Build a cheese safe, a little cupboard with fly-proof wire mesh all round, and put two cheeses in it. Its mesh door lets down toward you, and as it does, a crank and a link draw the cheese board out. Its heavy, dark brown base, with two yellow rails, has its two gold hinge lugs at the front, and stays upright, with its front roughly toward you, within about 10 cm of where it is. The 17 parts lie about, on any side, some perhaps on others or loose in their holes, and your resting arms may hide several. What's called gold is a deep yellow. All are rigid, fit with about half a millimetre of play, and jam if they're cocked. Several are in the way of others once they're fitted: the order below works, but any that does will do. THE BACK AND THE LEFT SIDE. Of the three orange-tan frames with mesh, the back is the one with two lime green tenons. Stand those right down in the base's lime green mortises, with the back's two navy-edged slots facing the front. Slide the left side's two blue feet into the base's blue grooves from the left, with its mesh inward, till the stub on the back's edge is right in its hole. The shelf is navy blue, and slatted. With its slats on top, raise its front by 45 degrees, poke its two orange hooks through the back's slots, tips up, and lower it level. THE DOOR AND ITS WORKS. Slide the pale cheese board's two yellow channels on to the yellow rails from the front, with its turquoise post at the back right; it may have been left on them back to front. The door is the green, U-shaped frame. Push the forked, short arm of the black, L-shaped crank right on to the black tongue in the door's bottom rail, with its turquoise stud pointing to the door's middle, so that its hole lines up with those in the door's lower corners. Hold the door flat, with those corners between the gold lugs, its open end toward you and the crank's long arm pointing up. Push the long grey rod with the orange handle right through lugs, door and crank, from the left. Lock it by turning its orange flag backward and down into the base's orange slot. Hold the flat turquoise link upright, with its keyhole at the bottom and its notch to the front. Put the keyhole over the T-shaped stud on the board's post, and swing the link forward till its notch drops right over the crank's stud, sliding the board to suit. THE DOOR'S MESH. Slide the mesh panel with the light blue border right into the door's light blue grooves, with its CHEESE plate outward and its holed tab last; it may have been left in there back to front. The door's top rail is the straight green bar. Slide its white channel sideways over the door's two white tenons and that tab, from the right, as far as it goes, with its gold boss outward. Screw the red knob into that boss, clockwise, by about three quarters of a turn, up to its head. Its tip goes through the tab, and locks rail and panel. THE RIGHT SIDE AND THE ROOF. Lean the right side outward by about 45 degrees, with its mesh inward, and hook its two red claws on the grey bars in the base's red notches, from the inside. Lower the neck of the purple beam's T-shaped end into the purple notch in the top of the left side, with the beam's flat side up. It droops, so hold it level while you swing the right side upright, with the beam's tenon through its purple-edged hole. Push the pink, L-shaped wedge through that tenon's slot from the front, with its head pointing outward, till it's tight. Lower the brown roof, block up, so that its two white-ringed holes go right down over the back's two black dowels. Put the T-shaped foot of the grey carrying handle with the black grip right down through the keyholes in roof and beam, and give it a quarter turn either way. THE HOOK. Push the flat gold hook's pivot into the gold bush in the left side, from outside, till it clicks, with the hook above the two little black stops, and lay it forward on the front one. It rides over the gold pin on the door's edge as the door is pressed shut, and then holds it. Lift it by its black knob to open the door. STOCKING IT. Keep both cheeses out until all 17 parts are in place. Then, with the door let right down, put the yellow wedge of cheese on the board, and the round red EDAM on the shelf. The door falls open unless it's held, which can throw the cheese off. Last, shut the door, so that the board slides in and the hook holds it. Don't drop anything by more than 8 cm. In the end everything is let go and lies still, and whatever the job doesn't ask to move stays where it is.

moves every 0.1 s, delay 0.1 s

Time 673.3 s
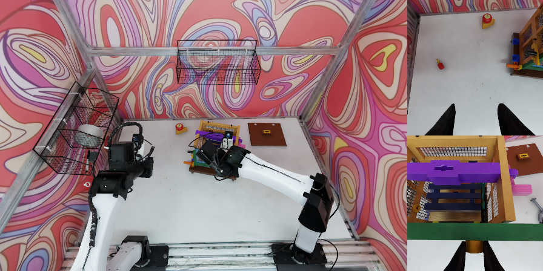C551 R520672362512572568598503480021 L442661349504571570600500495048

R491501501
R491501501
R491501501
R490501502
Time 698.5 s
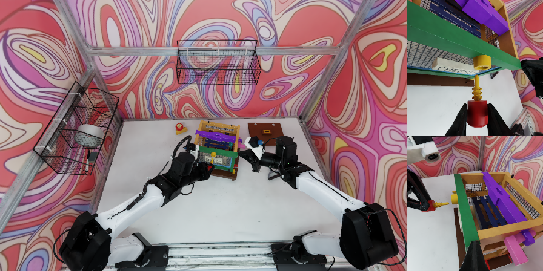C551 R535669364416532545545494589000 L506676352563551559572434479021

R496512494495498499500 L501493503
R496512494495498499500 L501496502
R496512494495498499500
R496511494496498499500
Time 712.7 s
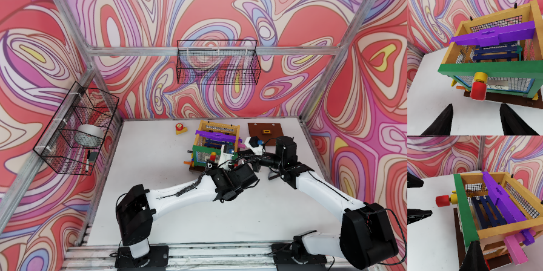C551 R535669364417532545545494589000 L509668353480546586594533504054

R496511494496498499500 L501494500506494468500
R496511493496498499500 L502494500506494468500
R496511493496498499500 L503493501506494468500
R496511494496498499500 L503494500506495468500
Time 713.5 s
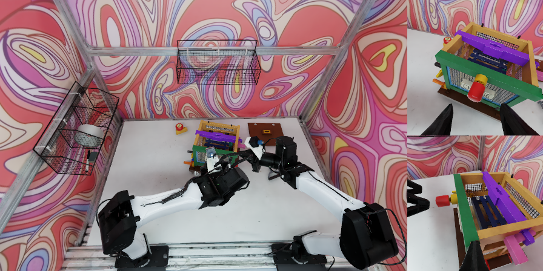C551 R535669364417532545545494589000 L508667352492542591597482517054

R496511493496498499500 L503495500505496468500
R496512493495498499500 L504493500505497467500
R496511494495498499500 L505493500504498475500
R496511493496498499500 L504492501502500482500
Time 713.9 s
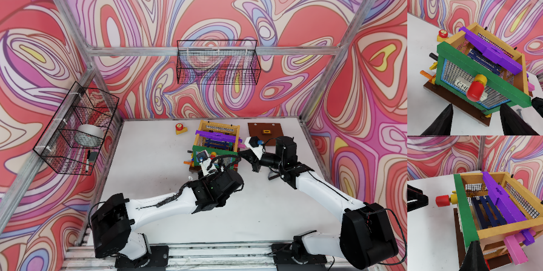C551 R535669364417532545545494589000 L508668352497538592588457520054

R496511493496498499500 L505492501501501488500
R496511494496498499500 L503495500500501492500
R496511493496498499500 L502496499500502494500
R496511493496498499500 L501496499500502495500
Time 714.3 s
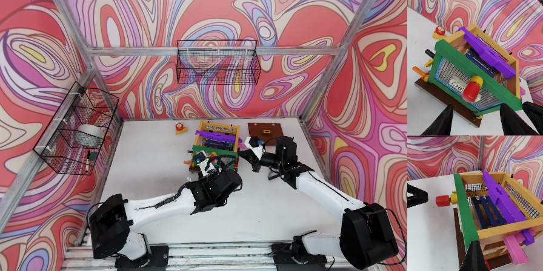C551 R535669364417532545545494589000 L509667353500537593583448521054

R496511493496498499500 L501497499500502497500
R496511494495498499500 L501498500
R496511494496498499500
R496511493496498499500
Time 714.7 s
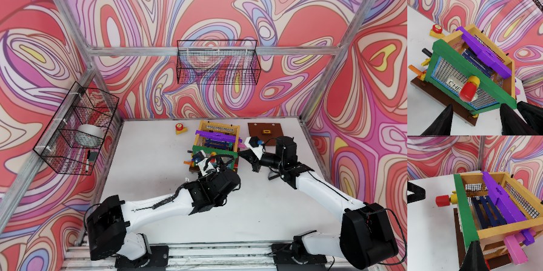C551 R535669364417532545545494589000 L509666352502536593581445519054

R496511493496498499500
R496511494495498499500
R496511493495498499500
R496511493495498499500 L499501500501499493500
R496511494496498499500 L499501500502497486500
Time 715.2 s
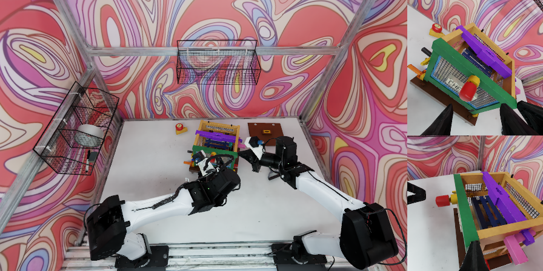C551 R535669364417532545545494589000 L509666352503537593581445519054

R496511494496498499500 L499500499503496479500
R496511493496498499500 L501497500504496474500
R496511493496498499500 L501495500505496471500
R496511493495498499500 L502495501505496470500
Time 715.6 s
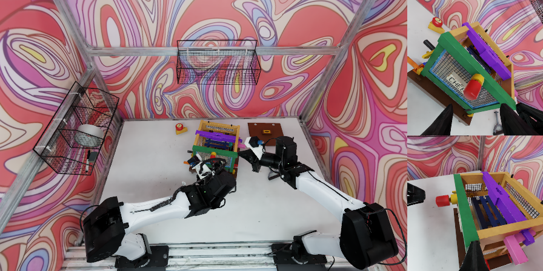C551 R535669364417532545545494589000 L508668352505534594571433520054

R496511493495498499500 L503494501505496469500
R496511493496498499500 L504493501505496468500
R496511493496498499500 L504493501505497468500
R496512493495498499500 L503493501505497468500
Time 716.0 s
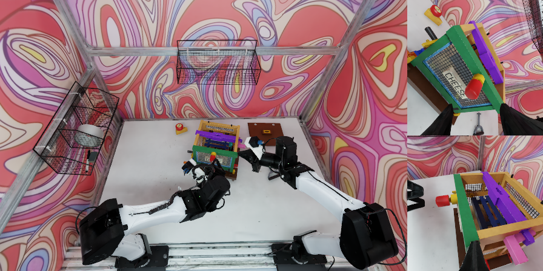C551 R535669364417532545545494589000 L507669351510528595551416520054

R496511493496498499500 L503493501505498468500
R496511493496498499500 L503493501505498468500
R496511494495498499500 L503493501505498467500
R496511494495498499500 L503493501505499467500
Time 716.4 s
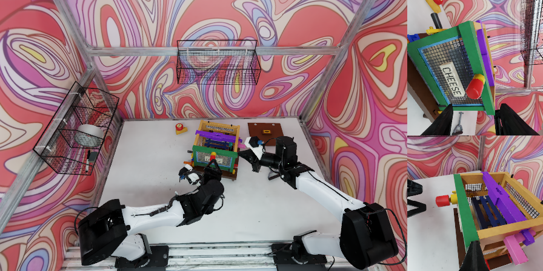C551 R535669364417532545545494589000 L507670351513521597527405517054

R496511493496498499500 L503494501504499467500
R496511493496498499500 L503496501504500468500
R496511493496498499500 L504499501504500468500
R496511493495498499500 L504501500504500469500
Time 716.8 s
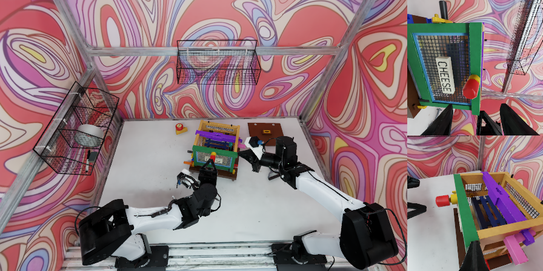C551 R535669364417532545545494589000 L506670351516513598499401513054

R496511494495498499500 L504502500504501469500
R496511493496498499500 L504501500504501468500
R496511493495498499500 L505499507503502476500
R496511493495498499500 L507496513503502483500
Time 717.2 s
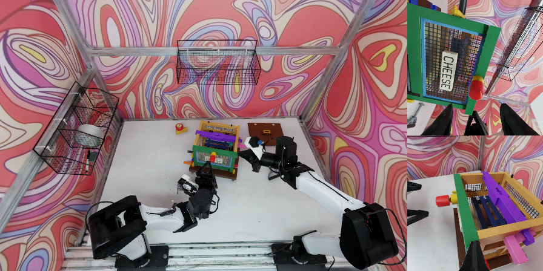C551 R535669364417532545545494589000 L505673351518506598474404510054

R496511493496498499500 L508493517502502490500
R496511493495498499500 L511494516502502493500
R496511493496498499500 L513493514501503495500
R496511493496498499500 L512495509501503496500
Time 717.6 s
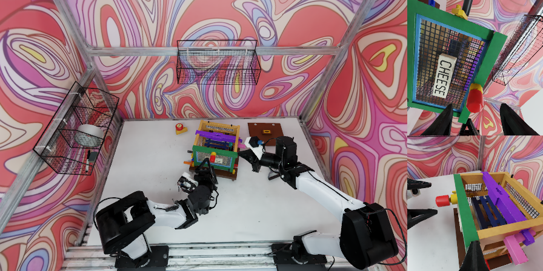C551 R535669364417532545545494589000 L505672356517503599466406508054

R496511493495498499500 L510496508501503497500
R496511493495498499500 L510498508501503498500
R496511493495498499500 L511498511501502498500
R496511493495498499500 L511497511501502498500
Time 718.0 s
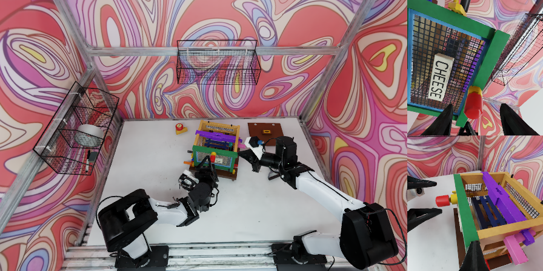C551 R535669364417532545545494589000 L506672359517502598466406508054

R496511493495498499500 L511496510501502498500
R496511493496498499500 L510496506501502498500
R496511494495498499500 L509497504500502498500
R496511493495498499500 L508498503
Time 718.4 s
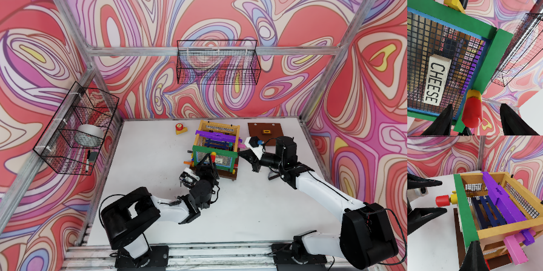C551 R535669364417532545545494589000 L506672360517502598465407508054

R496511493495498499500 L508499502
R496511493496498499500 L508499502
R496511493496498499500 L508499502
R496511493495498499500 L507500502
R496511494495498499500 L505502501
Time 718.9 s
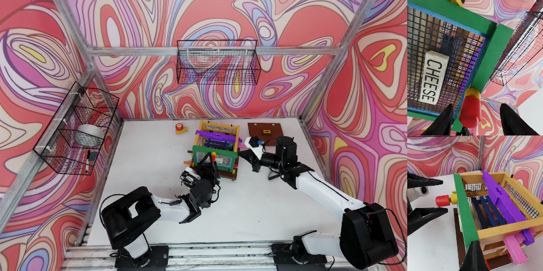C551 R535669364417532545545494589000 L507671361518501598464407508054

R496511494495498499500 L502502500
R496511493495498499500
R496511493496498499500
R496511493496498499500
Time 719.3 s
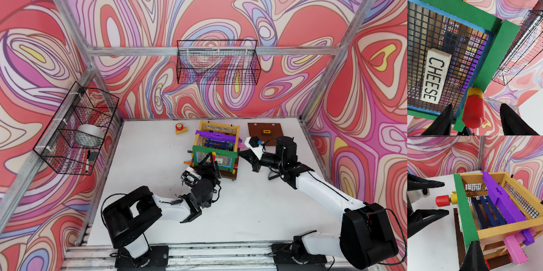C551 R535669364417532545545494589000 L508672361519502598464407509054

R496511493495498499500
R496511494495498499500 L500500500
R496511493496498499500 L501500501501501500500
R496511493496498499500 L501500501501501500494
R496511494495498499500 L500500501501500500494
R496511493495498499500 L499499501501500500488
R496511493495498499500 L499498501501500500488
R496511493496498499500 L499498501501500500488
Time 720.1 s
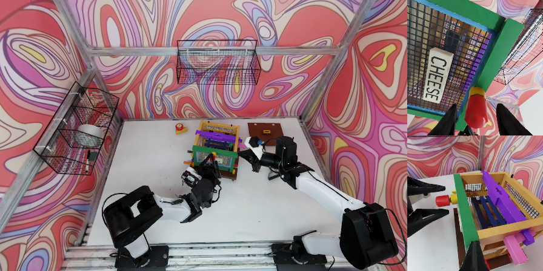C551 R535669364417532545545494589000 L509672361520502598464407509042

R496511493495498499500 L499499501501500500488
R496511493495498499500 L499499500501500501488
R496511493495498499500 L499500500501500501488
R496511493496498499500 L499500500500499501488
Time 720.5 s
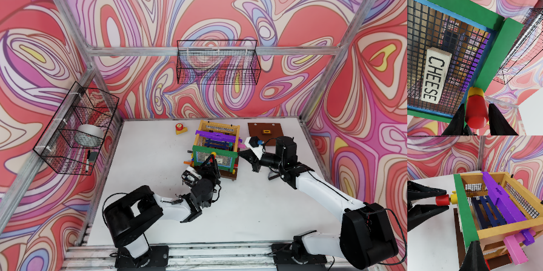C551 R535669364417532545545494589000 L509672361520501598465407509023

R496511493496498499500 L498499500500499500488
R496511493496498499500 L498499500500499499488
R496511493496498499500 L498499500500499500494
R496511493496498499500 L498499500500499500494
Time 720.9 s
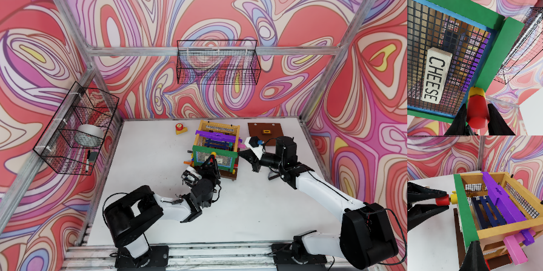C551 R535669364417532545545494589000 L509672361520501598465407509023

R496512493495498499500 L496499501500498500494
R496511493495498499500 L493500502500497500504
R496512493495498499500 L491500502500496500500
R496511493496498499500 L491500502500496500500
R496511493496498499500 L492500502500496500500
R496512493496498499500 L492500502500496500500
R496512493495498499500 L491500502500496500500
R496511493495498499500 L492500502500496500500
R496511493495498498500 L492500502500496500500
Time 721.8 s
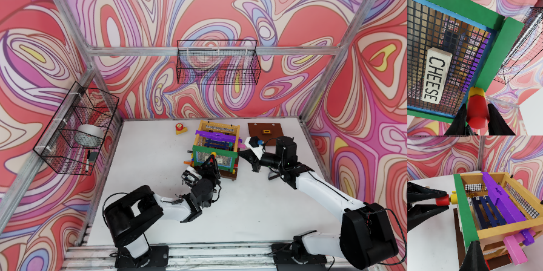C551 R535668364416532545545494589000 L509672361520501598465407509023

R496512493495498498500 L492500502500496500500
R496512493495498498500 L492500502500496500500
R496511493495498498500 L492500502500497500500
R496511493495498498500 L492500502500497500500
R496511493495498498500 L493500502500497500500
R497512493495498498500 L493500502504497522500
R496512493495498498500 L493500503509497544500
R496512493495498498500 L494500505512497562500
R496512493495498498500 L494500506514497571500
R497512493495498498500 L494499508515497576500
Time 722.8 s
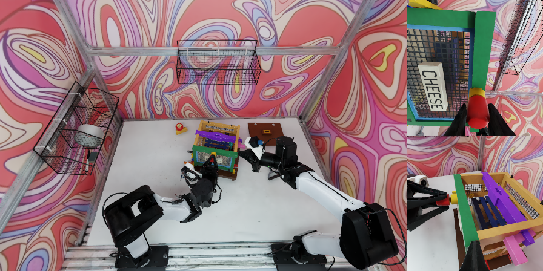C551 R535668364417532545545494589000 L509672361520501598510401499023

R497512493495498498500 L494499508516498578500
R496512493495498498500 L494499508516498580500
R496512493495498498500 L495498507516498580500
R496512493495498498500 L494497507517498581500
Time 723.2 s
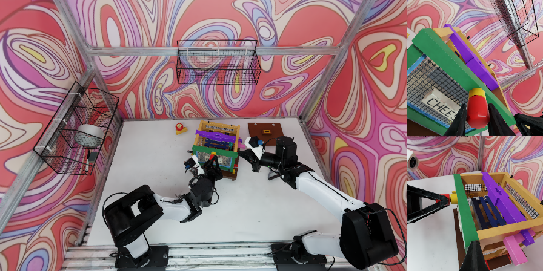C551 R535668364417532545546494589000 L509673362521501598568428487023

R496512493495498498500 L495497506516498581500
R496512493495498498500 L495497506516498580500
R496512493495498498500 L495496505516498580500
R496512493495498499500 L496496504516498580500
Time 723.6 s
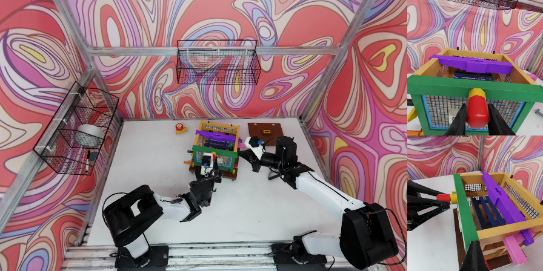C551 R535668364417532545546494589000 L508673362521501598598508479023

R496512493495498498500 L497496504516498581500
R496512493495498498500 L497497504516498580500
R496512493495498498500 L498497506515498580500
R496512493495497499500 L500500500500500500500
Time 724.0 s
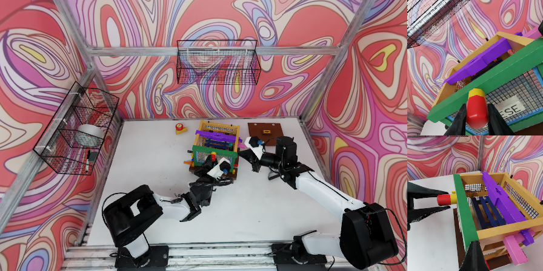C551 R535669364417532545546494589000 L508673362520501598572568484023

R496512493495497499500 L500500500500500500500
R496511493495497499500 L500500500499500494500
R496511493495497499500
R496512493495497499500
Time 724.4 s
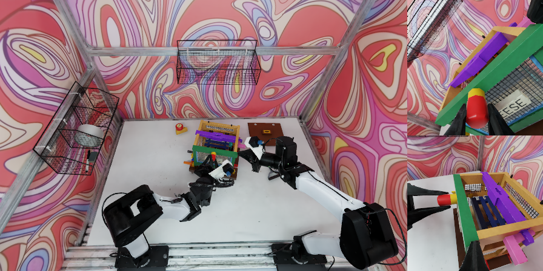C551 R535669364417532545546494589000 L508673362520502598565575485023

R496511493495497499500 L500500500500500499520
R496512493495497499500 L500500500500500499520
R496511493495497499500 L502500500500501499513
R496511493495497499500 L512499496500506499500
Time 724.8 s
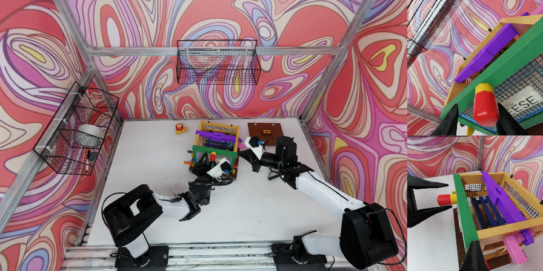C551 R535669364417532545546494589000 L504673364515502599565575489041

R496511493495497499500 L513499495500507499500
R496511493495497499500 L512499496500506499500
R496511493495497499500 L510499497500505499500
R496512493495497499500 L509499497500504499500
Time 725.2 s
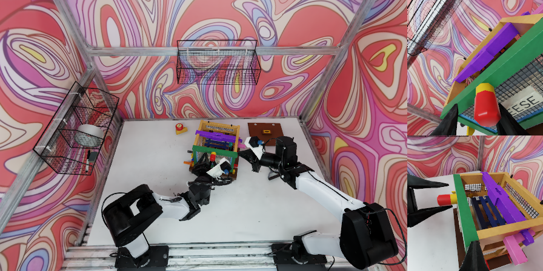C551 R535669364417532545546494589000 L504673364515501599565575489041

R496511493495497499500 L507500498500503499500
R496511493495497499500 L504499499
R496511493495497499500
R496511493495497499500
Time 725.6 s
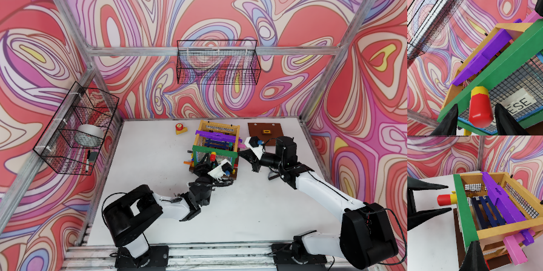C551 R535669364417532545546494589000 L506673363519501598565575487041

R496511493495497499500
R496512493495497499500
R499507495497499499500 L497499486
R502504498498500500500 L494499471499501500500
R505500500500501500500 L490499460
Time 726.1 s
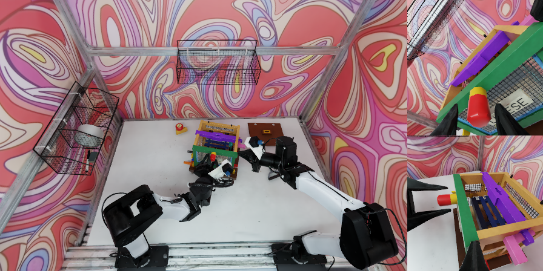C551 R535669364417532545546494589000 L507673361521501598565574485041

R520504502499503500500 L475494466496501499500
R534507505498505499500 L463494477493501499500
R541509505498506499500 L458496484490501500500
R537512511497509498540 L461501492487503501500
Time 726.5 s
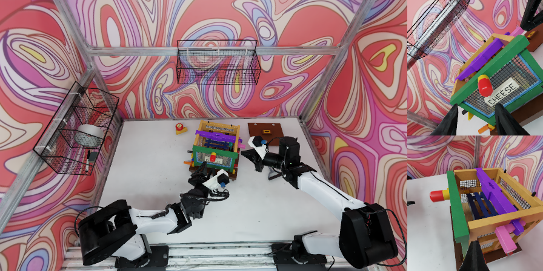C551 R543671367420533550551496586000 L500665349525501597570569481041

R529516516496510498540 L467512496483506503500
R524517520496512498540 L472521499481508505500
R526522528495515497540 L476524497479509504500
R529521533496518497534 L479522494478510502500
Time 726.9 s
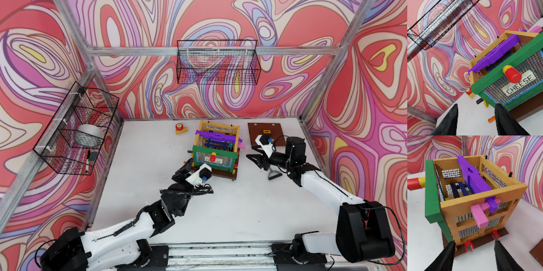C551 R549675371424536554558499582057 L489662349528508596572564474041

R530518534497518498515 L482516493479510500500
R531515536498519498500 L483511491479509498500
R532512538499520498500 L484511488479508497500
R531509538500520498500 L486512487480508497500
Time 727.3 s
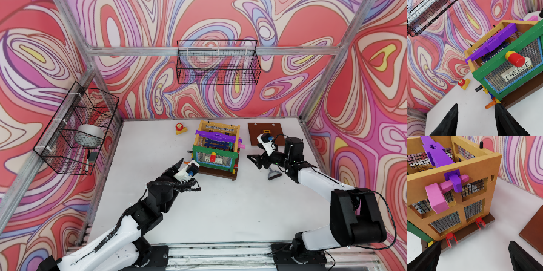C551 R556685379434543562570503572081 L481662348535521591572556460041

R533507540501521498500 L486511484480507495500
R534508541501521498500 L487510483480507494500
R533507540501520498500 L488508482481506494500
R534508541501521499500 L490506481481506493500
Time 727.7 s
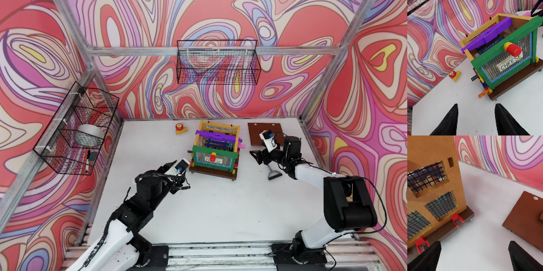C551 R563692389447547570581504558081 L475662345540533586574543449041

R535508540502522499500 L492506480481505492500
R535507539502521499500 L493505480482505492500
R536508539502521499500 L496504479482504491500
R537508540502522499500 L497504478482504490500
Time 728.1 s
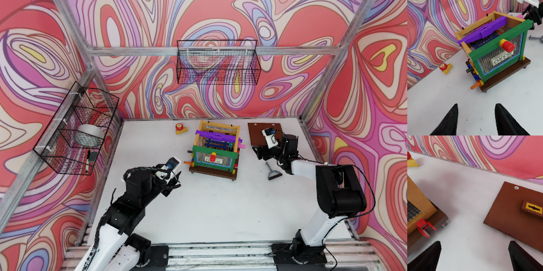C551 R571700400462551577591504541081 L471661340546542579577527441041

R535507539502521498500 L499503478483503490500
R536509538502522498500 L502501480483502490500
R536509537502522499500 L506501483484502490500
R536508535502521499500 L506500486485502490500
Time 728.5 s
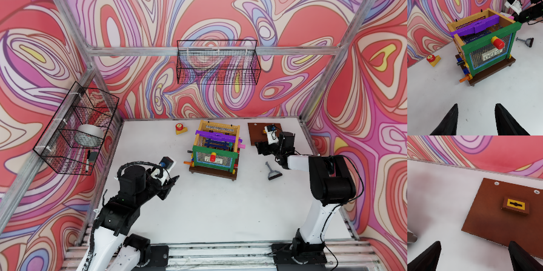C551 R578706410477553582597504525081 L472660335552547571577510437041

R530503526503516499500 L504503490488501493500
R528501522503514499500 L502504493491500496500
R525499520503513499500 L501503495495500498500
R524499521503513499500 L500501497497500499500
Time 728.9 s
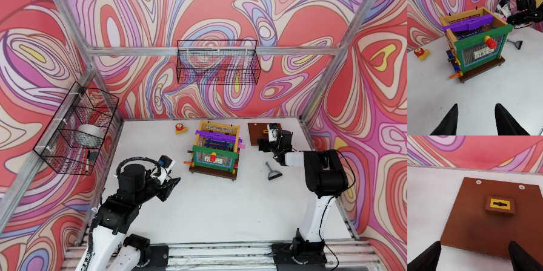C551 R582709415486554583599503514081 L472660334555550567578500437041

R522500519503512499500 L499500498
R521499516503510499500 L499500498
R519498514503509499500
R518497513503508499500
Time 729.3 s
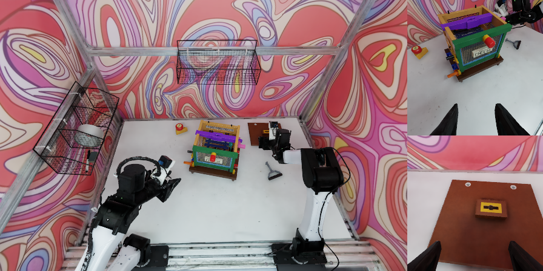C551 R585712419493554584600503506081 L473660333556550566577498437041

R518497513503508499500
R518497513503508499500
R517497512502508499500
R516496509502506499500
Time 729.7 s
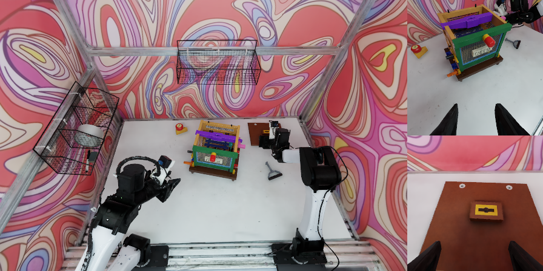C551 R587713422496553584600503502081 L472660333555551566577498437041

R514495507502505499500
R513496505502504499500
R512496505502504499500
R512496505502504499500
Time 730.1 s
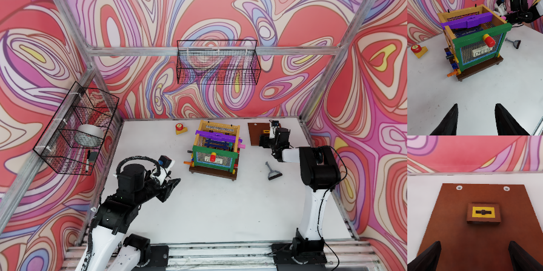C551 R588713423498553585600503500081 L472660333555551566577498437041

R510496505502503499500
R506496504
R502497502
hold
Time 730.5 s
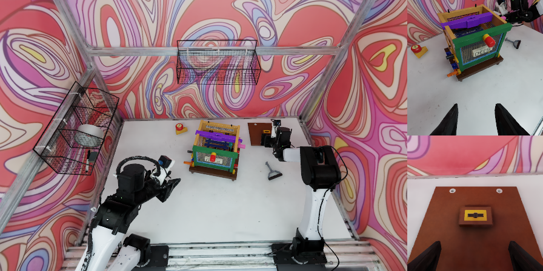C551 R591712424501552585600502498081 L472660333555551566577498437041

hold
hold
hold
R498507511
R497512520499500499500
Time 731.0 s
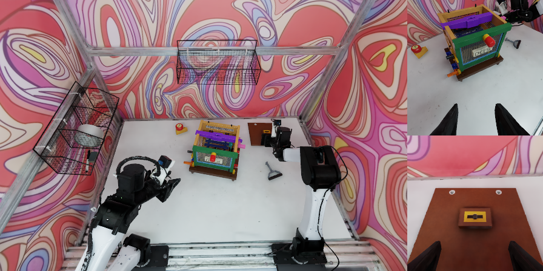C551 R591712424501551586600502497081 L472660333555551566577498437041

R497516525
R498514515
R500512509
R500511508497500500500
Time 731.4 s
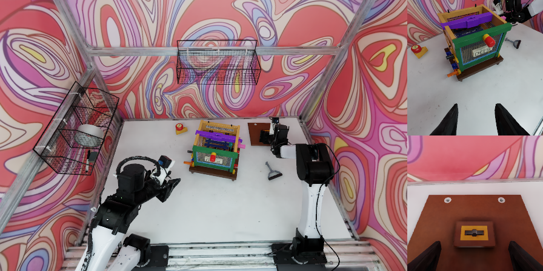C551 R591715432502550587600502497081 L472660333555551566577498437041

R501511509
R501513507497500500500
R501513504496500500500
R500511502496499500500
